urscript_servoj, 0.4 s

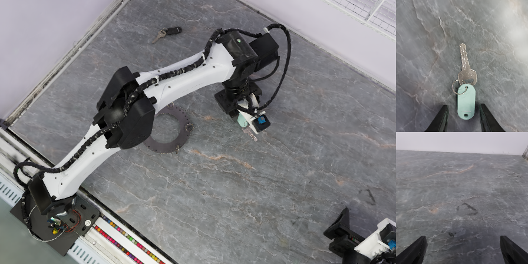R joints -4 89 20 42 -7 -4, 374 -311 62, 89 6 -45, 7 -100 1, 90. L joints -22 147 133 -73 20 92, 449 67 21, -10 -33 -94, -91 41 -5, 36. Camera 169 7 769, 22 16 -96, 58 -81 0
servoj([-0.0740, 1.5466, 0.3486, 0.7265, -0.1238, -0.0694]) # right
rq_move(0) # right
servoj([-0.3852, 2.5676, 2.3217, -1.2732, 0.3479, 1.6080]) # left
rq_move(153) # left

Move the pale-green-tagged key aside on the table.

servoj([-0.3870, 2.5649, 2.3156, -1.2794, 0.3488, 1.6051]) # left
